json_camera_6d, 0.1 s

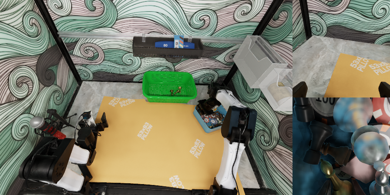R 343 104 929, -27 54 80, 32 83 -45, 28. L -290 105 806, -10 -69 71, 99 -13 2, 94. Camera 814, 1 -63 -78
{"right": {"position": [0.343, 0.104, 0.929], "rotation": [0.908, -0.137, 0.397, 0.323, 0.832, -0.451], "gripper": 0.028}, "left": {"position": [-0.290, 0.105, 0.806], "rotation": [-0.081, -0.708, -0.702, 0.991, -0.131, 0.018], "gripper": 0.094}}

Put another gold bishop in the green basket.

{"right": {"position": [0.352, 0.067, 0.882], "rotation": [0.909, -0.142, 0.393, 0.321, 0.838, -0.441], "gripper": 0.000}, "left": {"position": [-0.290, 0.105, 0.806], "rotation": [-0.081, -0.707, -0.703, 0.991, -0.131, 0.018], "gripper": 0.094}}
